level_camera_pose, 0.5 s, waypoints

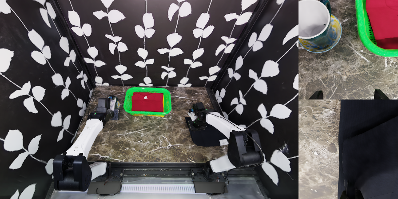R 319 809 399, -2 99 15, 99 0 14, 9. L -227 707 461, 5 78 63, 100 0 -9, 59. Camera 880, 1 77 63, 100 -1 0
R580702350498599515599500514009 L443677365505578563600500491059

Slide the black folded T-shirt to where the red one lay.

R534702337498599516599499514000 L443677365506578563600500491060
